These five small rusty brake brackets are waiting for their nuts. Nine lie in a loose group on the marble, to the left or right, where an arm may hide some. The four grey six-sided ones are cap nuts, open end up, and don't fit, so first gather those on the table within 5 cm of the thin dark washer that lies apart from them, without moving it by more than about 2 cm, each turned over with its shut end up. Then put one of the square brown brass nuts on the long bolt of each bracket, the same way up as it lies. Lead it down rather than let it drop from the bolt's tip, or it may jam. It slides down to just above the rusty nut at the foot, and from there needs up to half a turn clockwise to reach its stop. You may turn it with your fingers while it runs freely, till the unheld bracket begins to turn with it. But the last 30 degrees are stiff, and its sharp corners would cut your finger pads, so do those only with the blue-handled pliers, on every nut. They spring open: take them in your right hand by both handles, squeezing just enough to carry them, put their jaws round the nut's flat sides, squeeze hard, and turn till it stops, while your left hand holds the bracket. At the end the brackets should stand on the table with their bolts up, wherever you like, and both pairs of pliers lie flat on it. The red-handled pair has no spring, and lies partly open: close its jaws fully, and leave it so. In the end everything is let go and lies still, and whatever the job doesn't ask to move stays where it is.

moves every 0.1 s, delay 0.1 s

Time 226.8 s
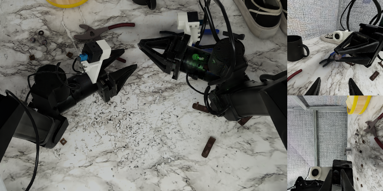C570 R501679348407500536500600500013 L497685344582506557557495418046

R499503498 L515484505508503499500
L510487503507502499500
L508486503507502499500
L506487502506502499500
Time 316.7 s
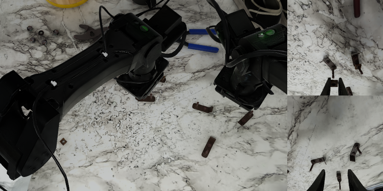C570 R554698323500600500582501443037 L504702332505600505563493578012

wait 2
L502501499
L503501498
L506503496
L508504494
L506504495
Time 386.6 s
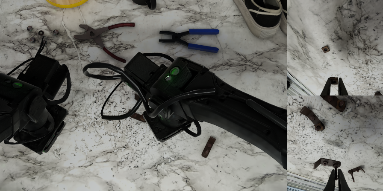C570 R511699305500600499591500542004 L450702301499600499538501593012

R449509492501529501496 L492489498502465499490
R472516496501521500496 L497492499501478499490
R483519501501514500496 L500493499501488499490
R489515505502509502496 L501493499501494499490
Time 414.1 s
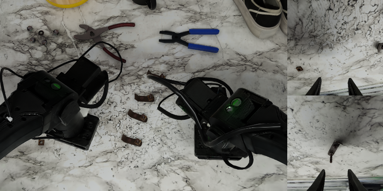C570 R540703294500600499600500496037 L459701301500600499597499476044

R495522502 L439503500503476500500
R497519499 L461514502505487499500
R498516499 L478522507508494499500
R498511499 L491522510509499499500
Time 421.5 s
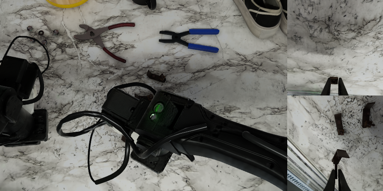C570 R504695291497600502532500595004 L441703301500600500599500512012

R462513492500433496496 L501493501500474499490
R471520493500444496496 L501493503501474499490
R487528495499462495496 L502493504501474499490
R494532497499476496496 L502493504501473499490
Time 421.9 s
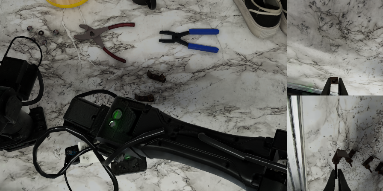C570 R493699290498600501475499597004 L441703300500600500594500534012

R497529499499487498496 L502493504501473499490
R499527499500493499496 L502493503501473499490
R500525498499495498496 L502493503501473499490
R500523498499497498496 L502493503501473499490
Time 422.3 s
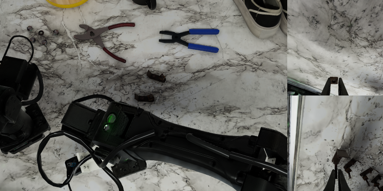C570 R492704290498600502466498594004 L441702300500600500583500556012

R500520498499497498496 L502493504501473499490
R501519497499498497496 L502493503501473499490
R502517497498498497496 L502493503501473499490
R503516496498498497496 L502492503500473499490
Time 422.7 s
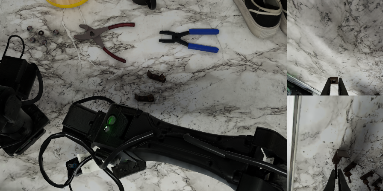C570 R492705290498600502466497594004 L441702300500600500566500575012

R503514496498498497522 L502492503500473499490
R504514496498498497522 L502493503500473499490
R504514496498498497517 L501494501500473499490
R504513496498499497500 L501495501500473499490
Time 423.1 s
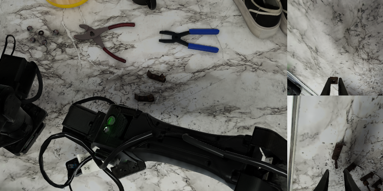C570 R492707290498600502465497594025 L441701301500600501546499589012

R502504497498499497500 L501494501500473499490
R500493497 L502494501500473499490
R502478500499501500500 L502494501500473499490
R503465501500503501500 L502493501500473499490
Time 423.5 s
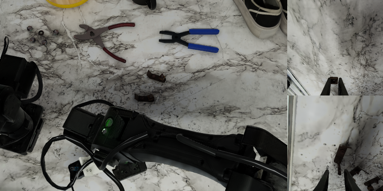C570 R493708290501600501464500593025 L441701301500600501523499597012

R519463511500515501513 L502493501500474499490
R536463521500527502513 L503493501500474499490
R559469535500543502507 L516493500500485499490
R575477544500555502500 L530493499501495499490
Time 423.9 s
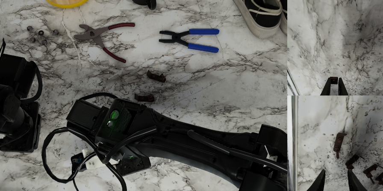C570 R501702294501600501481500598037 L442701301500600502500498600012

R580485546500561502500 L556493497502515498490
R577488546501563502500 L572494496503527497490
R572489546502563503500 L584496497504536496490
R571489547503563504500 L588497499504539496490
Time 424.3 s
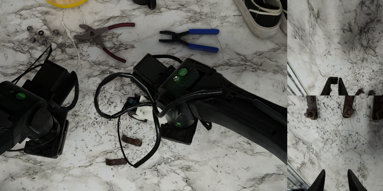C570 R529700309503600498542500591037 L462699298502600504528495596012

R570490546503562503500 L582498496504536495490
R569490544504560503500 L576498492503533495490
R552490534504548503500 L554502488502522496490
R538490525504537502500 L537506487501514497490
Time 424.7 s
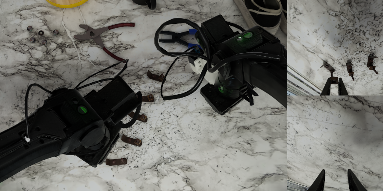C570 R553700323502600498587499550037 L486699295507600507560490580012

R518490514503522502500 L520508491500506498490
R506490508503513502500 L511509496
R501490506503507502500 L505509498
R500490506503506502500 L502508497
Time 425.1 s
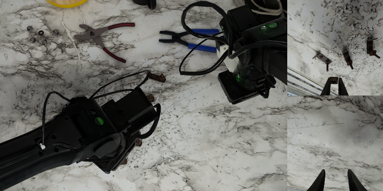C570 R557700325502600498593499537037 L490700294510599508564487576012

R500490506503505502500 L502507496
R500490506503504502500 L502506496
R501490505503503502500 L501506496
R501492503502502502500 L501506496497501502490
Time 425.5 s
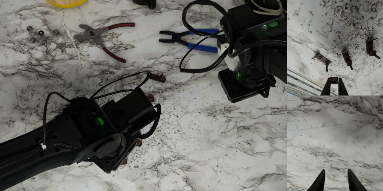C570 R557699326501600499594500534037 L490700294510599508564487576012

R501493501 L501505496
R500495500 L501503497
R500497500
hold
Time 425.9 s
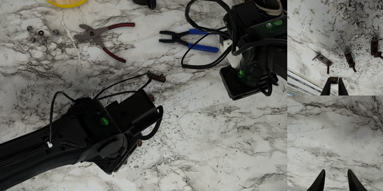C570 R557698327499600500594500533037 L491702293509599506564490576012

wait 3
L500499500
L500499499
L501500497
L501501495
L500502495
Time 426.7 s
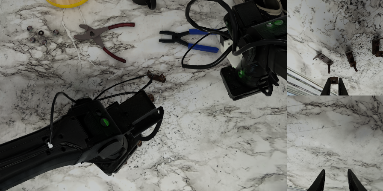C570 R557698327500600500594500533037 L491702292509599505565490575012

L499503495
L498505496
L497507496
L498507498
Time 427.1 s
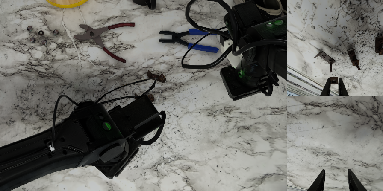C570 R557698327500600500594500533037 L491703290508600504565491575012

L499506500
L500505501
L500505501
L500504501
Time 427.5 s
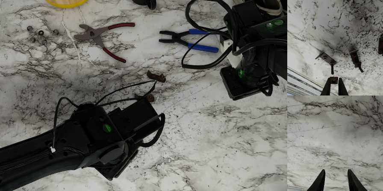C570 R557698327500600500594500533037 L491704290508600505565491576012

L499503501
L499503500
L499503500
L499503500
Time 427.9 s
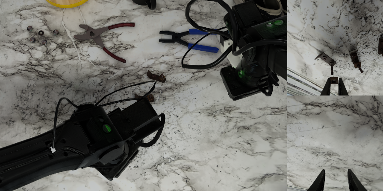C570 R557698327500600500594500533037 L491704290509600505565491576012

L499502500
hold
hold
hold
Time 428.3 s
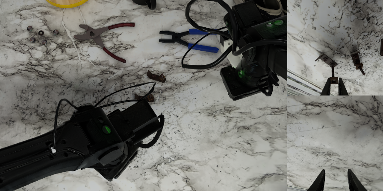C570 R557698327500600500594500533037 L491705290509599505564491576012

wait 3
L499502500
L498505500500500502490
L498505500
L498506500499499503490
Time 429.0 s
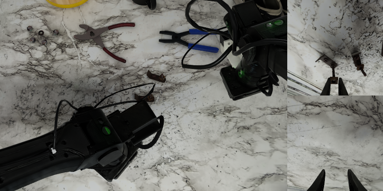C570 R557698327500600500594500533037 L490706290508600505565491576012

L498509500498499504490
L497510500498500504490
L497512499497500505490
L497512499497500505490
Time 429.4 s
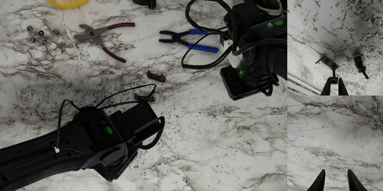C570 R557698327500600500594500533037 L490707289507600504564493576012

L497510499498500504490
L497509500498500504490
L498508500498500503490
L498508500498500503490
